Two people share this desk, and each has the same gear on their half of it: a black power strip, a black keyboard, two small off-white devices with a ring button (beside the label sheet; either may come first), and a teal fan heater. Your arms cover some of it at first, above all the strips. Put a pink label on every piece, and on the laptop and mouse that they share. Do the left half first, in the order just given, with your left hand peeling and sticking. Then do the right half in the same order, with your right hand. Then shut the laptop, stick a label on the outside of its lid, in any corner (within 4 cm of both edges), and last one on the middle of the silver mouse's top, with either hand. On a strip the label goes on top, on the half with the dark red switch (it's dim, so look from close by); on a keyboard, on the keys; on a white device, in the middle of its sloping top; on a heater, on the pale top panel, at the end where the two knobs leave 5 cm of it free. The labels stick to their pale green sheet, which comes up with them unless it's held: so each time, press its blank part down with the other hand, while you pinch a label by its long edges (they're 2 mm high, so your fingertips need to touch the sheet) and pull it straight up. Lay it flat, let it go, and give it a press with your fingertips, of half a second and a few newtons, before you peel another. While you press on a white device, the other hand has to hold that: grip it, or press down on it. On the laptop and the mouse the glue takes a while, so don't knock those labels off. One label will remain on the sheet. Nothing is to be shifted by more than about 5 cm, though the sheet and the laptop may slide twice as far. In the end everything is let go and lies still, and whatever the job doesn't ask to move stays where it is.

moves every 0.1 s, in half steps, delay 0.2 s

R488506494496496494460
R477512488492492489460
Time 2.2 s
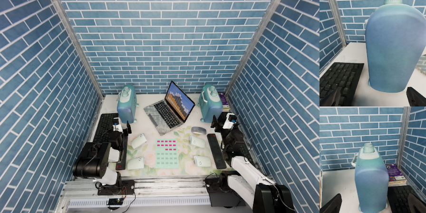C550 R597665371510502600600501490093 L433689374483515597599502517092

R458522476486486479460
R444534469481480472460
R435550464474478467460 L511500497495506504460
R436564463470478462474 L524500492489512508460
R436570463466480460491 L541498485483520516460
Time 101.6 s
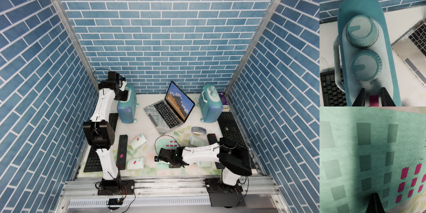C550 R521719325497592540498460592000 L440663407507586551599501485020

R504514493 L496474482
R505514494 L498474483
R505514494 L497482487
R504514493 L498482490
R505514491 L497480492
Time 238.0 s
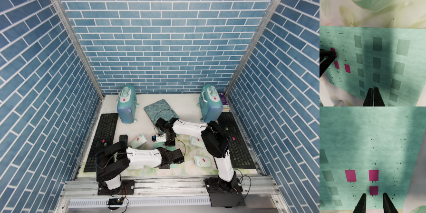C550 R517717347500600501500499600024 L508714324503590543502543410000

R507516495 L486532497
R507512495 L484534496
R507510495 L482536491495500509500
R508510493 L478538486493500510500
R508510493 L476540485490500511500
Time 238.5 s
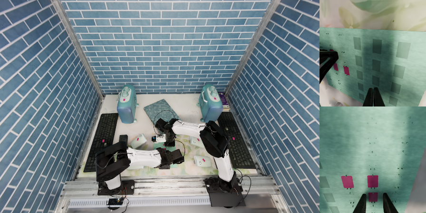C550 R516719347500600501500499600024 L508716324505590543503543410000

R508510493 L476536485490500511500
R508510493 L480534487493500510500
R508510493 L479530489493500510500
R508510493 L479530489495500511500
R508510493 L479530489495500511500
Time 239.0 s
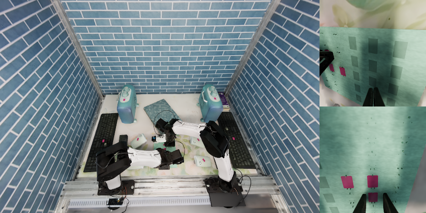C550 R516719347500600502500498600024 L508717323505591542502542409000

R508510493 L479530489495500511500
R508510493 L482526491495500509500
R508510493 L489514495
R508510493 L491512495
R508510493 L491512495
R508510493 L491512495
R508510493 L491512495
R508510493 L491512495
R508510493 L491512495
R508510493 L491512495
R508510493 L491512495
R508510493 L491512495
R508510493 L491512495
R508510493497500496494 L495518488492500503500
R508510493497500496494 L498526483487502503500
R510510494497500496490 L495530479486502502500
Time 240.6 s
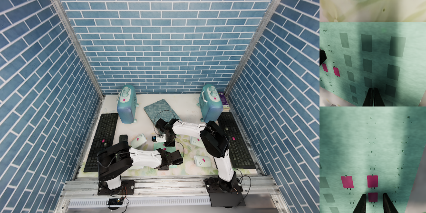C550 R516719347500600501500499600022 L507719323502591541501541409000

R509512496497500496493 L494534477485502503500
R509512496498500495483 L493538474483502502500
R509512496500500496486 L493542470480502503500
R504502502500500496490 L492546467478502504500
R496494507500500496490 L490550463478502504500
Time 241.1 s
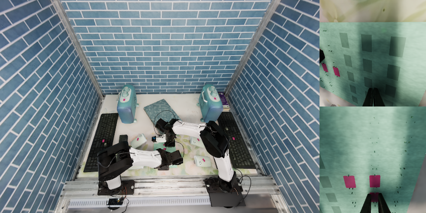C550 R516719347499600500501500600011 L507719323502591541501541409000

R494484508497500496490 L491550464478502504500
R490476511 L491550464478502504500
R491462509 L491550464478502504500
R492446507 L491550464478502504500
R494428508 L491550464478502504500
R495418506 L491550464478502504500
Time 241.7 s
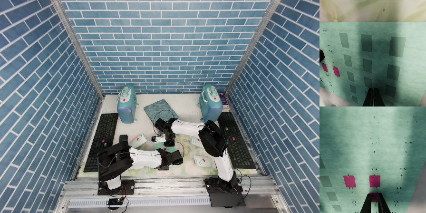C550 R516718347503600498501502600011 L507719323502591541501541409000

R489414517506508505490 L490550463478502504500
R483412529507516508490 L491550464478502504500
R473424549509524509490 L492540471482502504500
R468440562506530510490 L495532479485502503500
R471468570504534506490 L497522485490502502500
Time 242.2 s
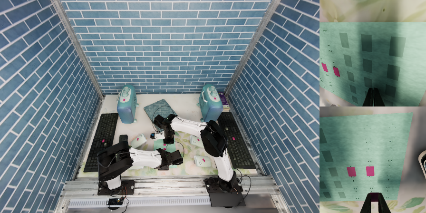C550 R514711349502600500504500600011 L507719323502591541501541409000

R474492568501536503490 L499512493495500502500
R485494542499524502490 L499512493
R484490536501522503490 L499512493
R482482536503520504490 L499512493
R478482543504520506490 L499512493
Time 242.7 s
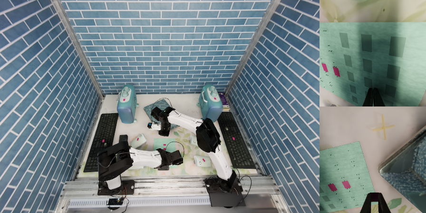C550 R508709361499600502523498597011 L507719323502591541501541409000

R484490539504520506490 L499512493
R491492531503518504490 L499512493
R489490526503514504490 L499512493
R485488524503512504490 L499512493
R490484520503510504490 L499512493
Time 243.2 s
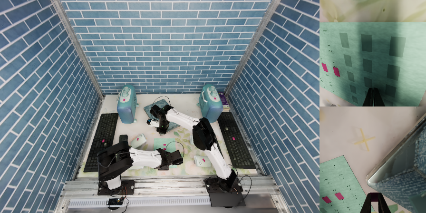C550 R505711367498600503533498594011 L507719323502591541501541409000

R494488517503508504490 L497512492
R497490514503510504490 L497512492
R494494515504510505490 L499512493
R494494515504508505490 L499512493
R495492513504506505490 L499512493
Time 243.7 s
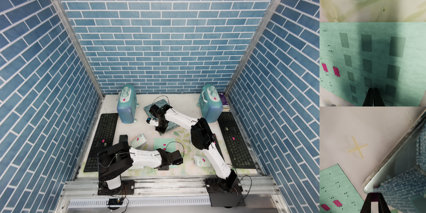C550 R504712369498600503538498593011 L507719323502591541501541409000

R497492510 L499512493
R498492508 L499512493
R498492508 L499512493
R498490508 L497512492
R499490506 L499512493
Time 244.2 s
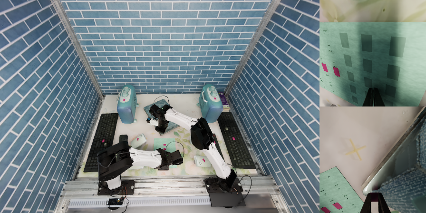C550 R504713370497600504540498592011 L507719323502591541501541409000

R499490506 L499512493
R497490505 L499512493
R496490503 L497512492
R496490503 L499512493
R496492503 L499512493
R496492503 L499512493
R496492503 L499512493
R496492503 L499512493
R497492501 L499512493
R499494502 L499512493
L499512493
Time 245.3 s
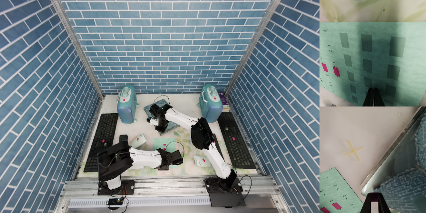C550 R504712370497600504541497591011 L507719323502591541501541409000

L497512492
L499512493
L499512493
R509506500 L499512493
R516516499 L499512493
R517516498 L499512493
R514508498 L499512493
R504502502 L499512493
R500506500 L499512493
R502510496 L499512493
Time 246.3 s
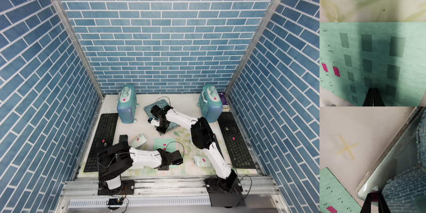C550 R506715371497600504542498591011 L507719323502591541501541409000

R504514497 L499512493
R504514497 L497512492
R504514497 L499512493
R504512497 L499512493
R504510497 L499512493
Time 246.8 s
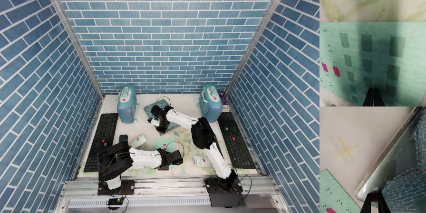C550 R505715371496600505542497591011 L507719323502591541501541409000

R502508496 L499512493
R502506496 L499512493
R504506497496498498514 L499512493
R502506496496498498510 L497512492
R503506495496498498508 L499512493
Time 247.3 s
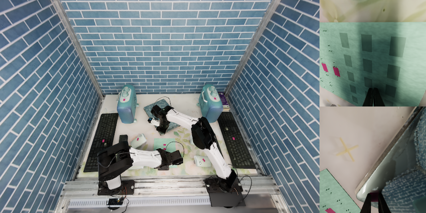C550 R505715371496600506542497591011 L507719323502591541501541409000

R500506491 L499512493
R500508491 L499512493
R502506492 L497512492
R501506494 L499512493
R501494494 L499512493
R501482494 L499512493
R500482496 L497512492
R498486499 L497512492
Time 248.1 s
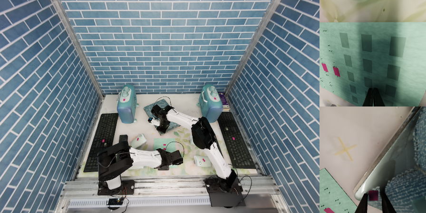C550 R506715371496600505541497591021 L507719323502591541501541409000

R500492500 L499512493
R500496500 L499512493
R497496501 L499512493
R497496501 L497512492
R497496501 L499512493
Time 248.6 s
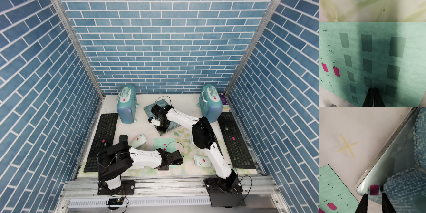C550 R506713371496600504541497591021 L507719323502591541501541409000

L499512493
L499512493
L499512493
L499512493
L497512492
L499512493
R494498504502500501479 L499512493
R490498506502500501479 L499512493
R490504506500500500493 L499512493
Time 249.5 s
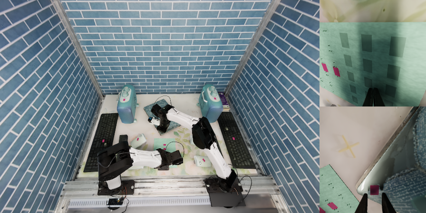C550 R506713371496600505541497591006 L507719323502591541501541409000

R495516504 L497512492
R504532497 L499512493
R506540492496500495500 L497512492
R509542491 L499512493
R510546489 L499512493
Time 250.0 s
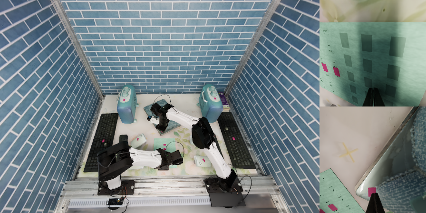C550 R504712373494600506541497591000 L507719323502591541501541409000

R509546491 L499512493
R505542494 L499512493
R506544492 L497512492
R506546492 L497512492
R508550493 L499512493
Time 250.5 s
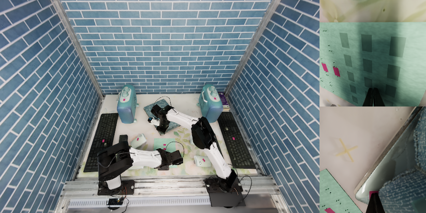C550 R505715371495600506541497591000 L507719323502591541501541409000

R508550493 L497512492
R508548493496500495500 L499512493
R507550490496500495500 L499512493
R506548492496500495500 L499512493
R506548492496500495500 L499512493
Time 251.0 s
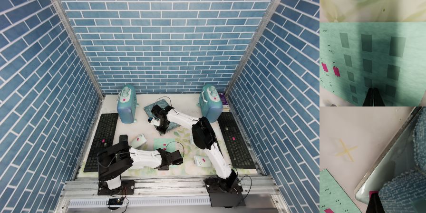C550 R505715371494600506541497591000 L507719323502591541501541409000

R508548493496500495500 L497512492
R505536494496500495500 L499512493
R505524496496500495500 L499512493
R503524495496500495500 L499512493
R505526496496500495500 L499512493
R504526497496500495500 L497512492
R504526497496500495500 L499512493
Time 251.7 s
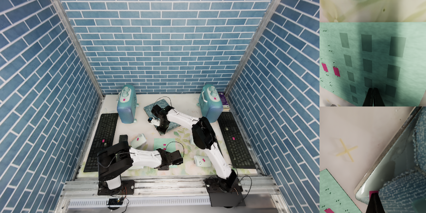C550 R505715371494600506541497591000 L507719323502591541501541409000

R503526495496500495500 L497512492
R503526495 L499512493
R504526497 L499512493
R504524497 L497512492
R504524497 L499512493
R504524497 L497512492
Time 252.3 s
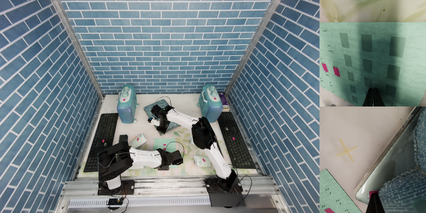C550 R505715371495600506541497591000 L507719323502591541501541409000

R504524497 L499512493
R504524497 L497512492
R504524497 L499512493
R504524497 L499512493
R501508498499500497500 L499512493
R500494500500500500500 L497512492
R500486500 L499512493
R500476500 L497512492
R500462500 L497512492
R500446500 L497512492
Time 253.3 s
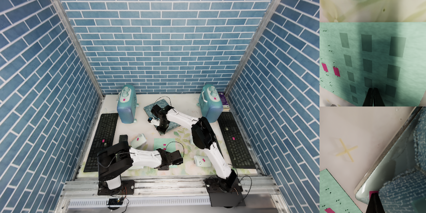C550 R505715371495600505541497591000 L507719323502591541501541409000

R501432489501492503500 L497512492
R504426475502484505500 L497512492
R508438450500474504500 L499512493
R509440430503468508500 L497512492
R503442420505464512525 L499512493
